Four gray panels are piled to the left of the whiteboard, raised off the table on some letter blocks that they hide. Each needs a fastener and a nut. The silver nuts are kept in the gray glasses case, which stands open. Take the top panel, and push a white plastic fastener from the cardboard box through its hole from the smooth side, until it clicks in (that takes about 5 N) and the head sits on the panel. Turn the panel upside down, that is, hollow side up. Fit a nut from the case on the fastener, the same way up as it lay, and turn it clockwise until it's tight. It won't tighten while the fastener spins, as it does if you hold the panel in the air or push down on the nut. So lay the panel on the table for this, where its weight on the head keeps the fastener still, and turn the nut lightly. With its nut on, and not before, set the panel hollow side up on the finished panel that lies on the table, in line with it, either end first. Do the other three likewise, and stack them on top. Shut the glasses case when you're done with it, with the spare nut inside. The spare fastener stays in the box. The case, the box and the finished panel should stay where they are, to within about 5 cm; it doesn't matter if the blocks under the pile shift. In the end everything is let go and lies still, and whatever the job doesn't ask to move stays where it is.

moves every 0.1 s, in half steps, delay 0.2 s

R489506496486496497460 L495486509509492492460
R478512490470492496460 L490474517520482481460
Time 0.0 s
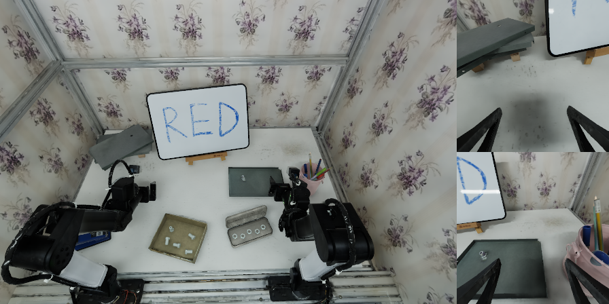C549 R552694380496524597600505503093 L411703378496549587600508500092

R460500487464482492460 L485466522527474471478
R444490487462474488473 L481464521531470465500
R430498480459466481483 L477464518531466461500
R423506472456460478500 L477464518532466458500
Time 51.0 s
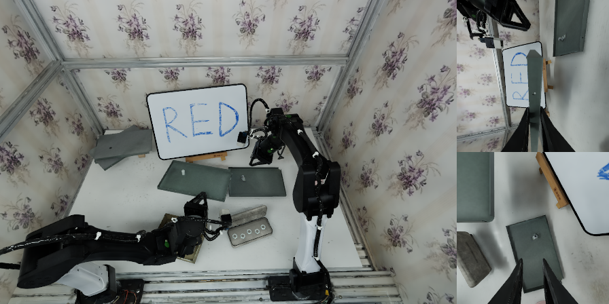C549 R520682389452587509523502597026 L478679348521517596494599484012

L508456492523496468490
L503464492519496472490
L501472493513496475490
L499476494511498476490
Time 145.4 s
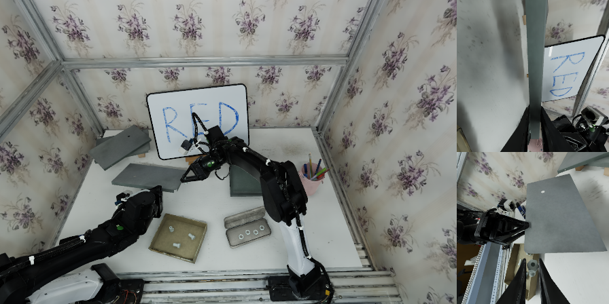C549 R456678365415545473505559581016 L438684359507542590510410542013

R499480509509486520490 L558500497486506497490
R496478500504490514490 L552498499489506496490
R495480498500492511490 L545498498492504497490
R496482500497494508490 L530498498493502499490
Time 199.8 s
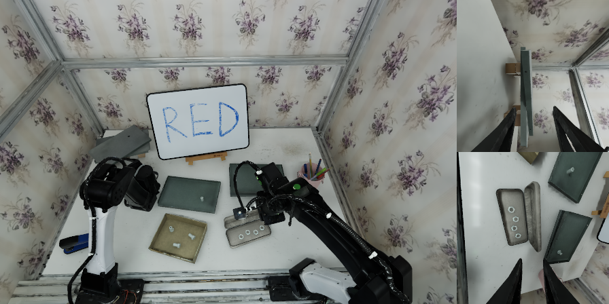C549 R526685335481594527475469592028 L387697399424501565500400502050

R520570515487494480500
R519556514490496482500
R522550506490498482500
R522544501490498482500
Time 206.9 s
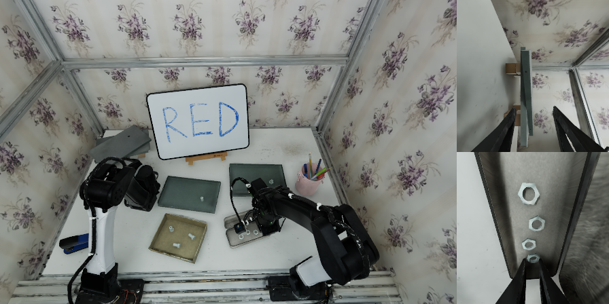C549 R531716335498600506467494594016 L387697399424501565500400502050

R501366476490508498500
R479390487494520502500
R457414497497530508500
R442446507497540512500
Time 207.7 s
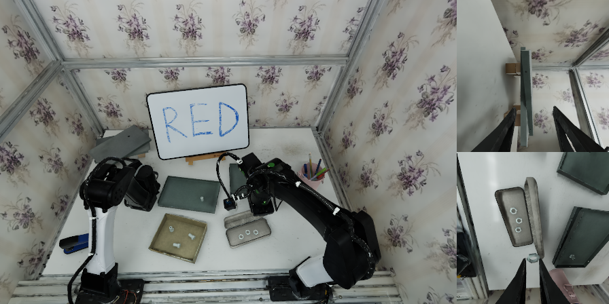C549 R520687340495599509484490598016 L387697399424501565500400502050

R438496529497536514500
R432502534497540514500
R425504539498542516500
R431504536500536515500
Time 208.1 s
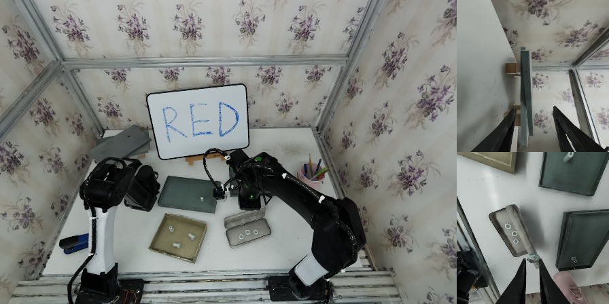C549 R512687344493599508502492600016 L387697399424501565500400502050

R427508538501538517500
R424508541502542519500
R431506538503536516500
R424510541501538517500
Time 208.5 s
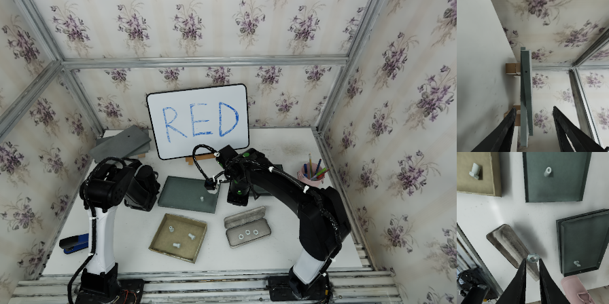C549 R503689349491599509520493598016 L387697399424501565500400502050

R422512542501542517500
R431510538501536517500
R428514540502538519500
R425514543502542519500
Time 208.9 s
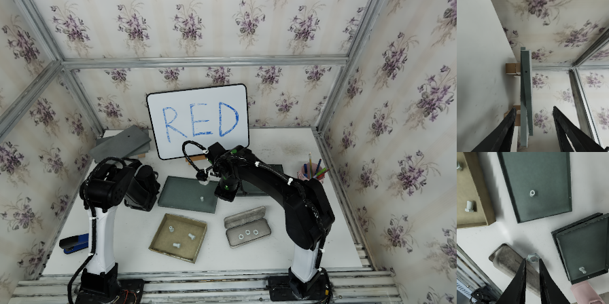C549 R494691355489599511537494593016 L387697399424501565500400502050

R430510539503536516500
R428514540503534518500
R435516537503532518500
R436516538505530517500
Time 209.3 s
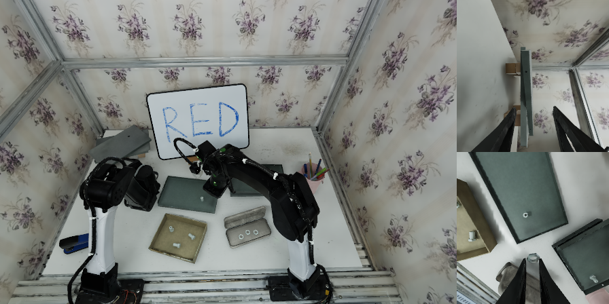C549 R486693360486598513551496586016 L387697399424501565500400502050

R443514535504526515500
R456518523505518511500
R468520516503514507500
R477524512502510506500
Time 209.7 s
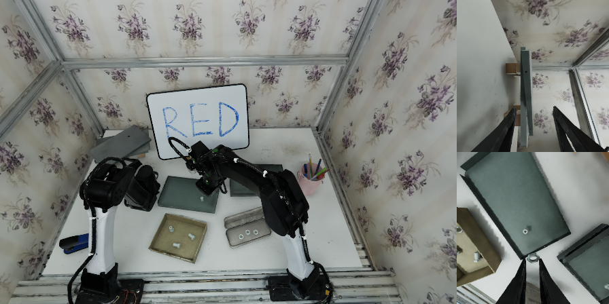C549 R478697364483597516563499577016 L387697399424501565500400502050

R481524511502506506500
R484524509502504504500
R485528504
R488532503499504503500
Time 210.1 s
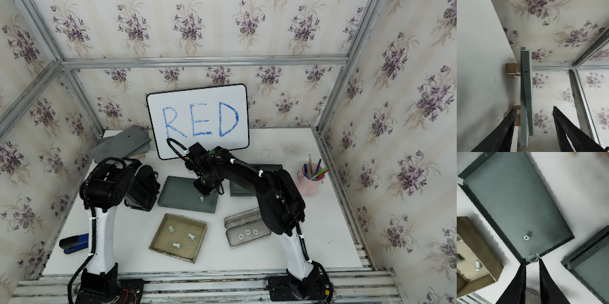C549 R476699365482597516566500575016 L387697399424501565500400502050

R489536500
R489530500
R489524500
R490518502
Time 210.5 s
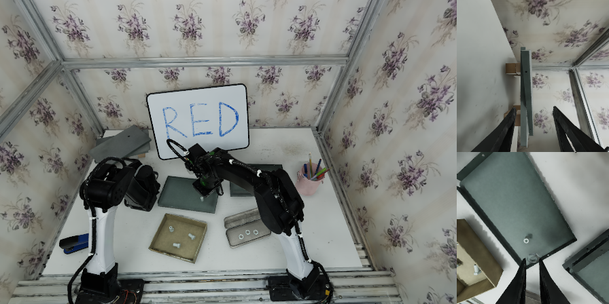C549 R475701365482597516567500574016 L387697399424501565500400502050

R492516501
R491516499
R491516499
R493514499
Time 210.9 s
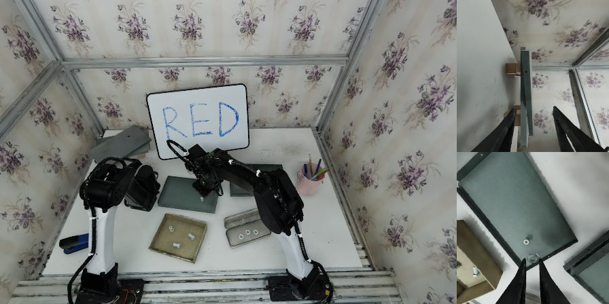C549 R475702366482597517568500574016 L387697399424501565500400502050

R496510500
R498504501
hold
hold
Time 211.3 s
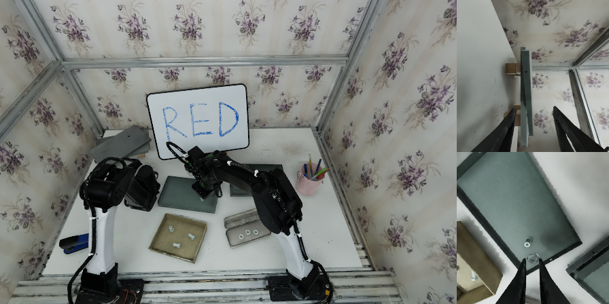C549 R474704365482597517568500573016 L387697399424501565500400502050

hold
hold
R500506496
R499514492
R498516490
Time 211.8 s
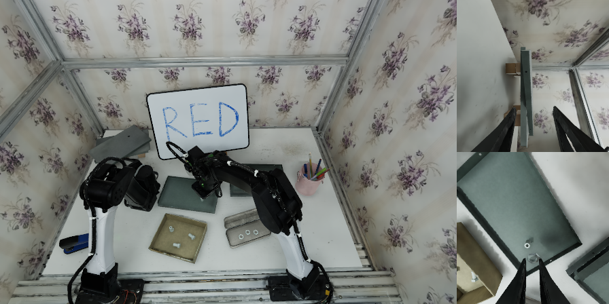C549 R474704366481597517568500573016 L387697399424501565500400502050

R496514491
R494508496
R494508496
R494508496
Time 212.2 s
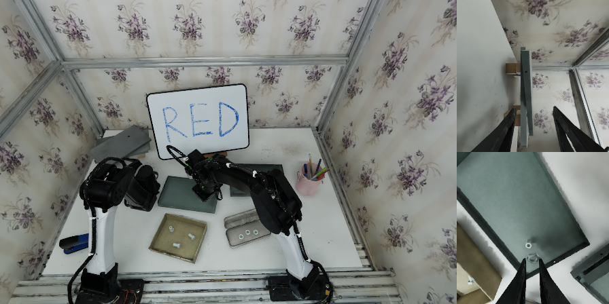C549 R474707364482597516568500573016 L387697399424501565500400502050

R496506495
R495502498
R496496502
R496494502
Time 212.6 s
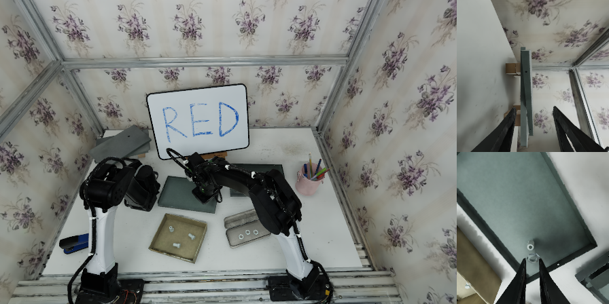C549 R474709363482597516568501573016 L387697399424501565500400502050

R498494501
R498494501
R498494501
R498494501
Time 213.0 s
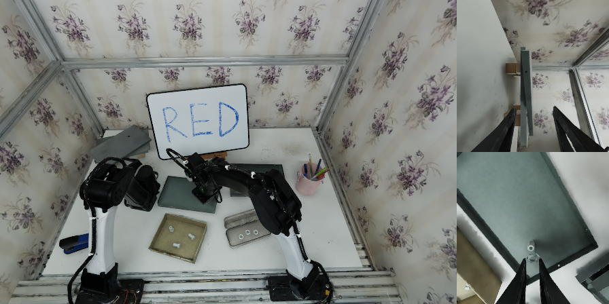C549 R474709363482597516568501573016 L387697399424501565500400502050

R498494501
R501496502
R501496502
R501496502
R501496502
R501496502
R501496502
R501496502
R501496502
R501496502
R501496502
R500496500
R500496500
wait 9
R498506501
R498512501499502498500
R496516500
R496522500
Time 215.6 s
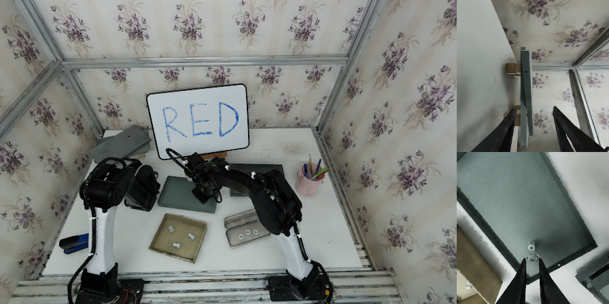C549 R474709363481597516568501573016 L387697399424501565500400502050

R496524500
R497526499
R499528498
R499530498
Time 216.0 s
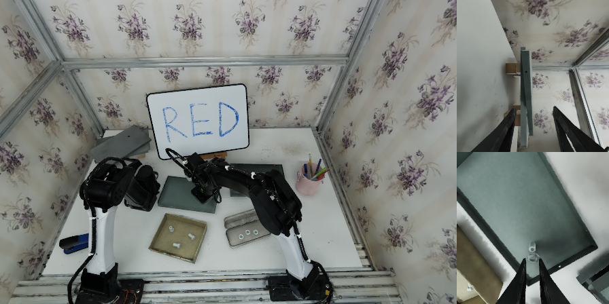C549 R473709363480597517568501573016 L387697399424501565500400502050

R497530499
R496530502
R495532504
R493534505
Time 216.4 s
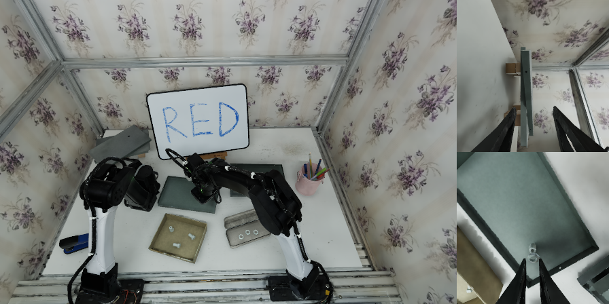C549 R472709363480596518568501573016 L387697399424501565500400502050

R492536508
R491534508
R489528509508454488500
R489522509518408481500
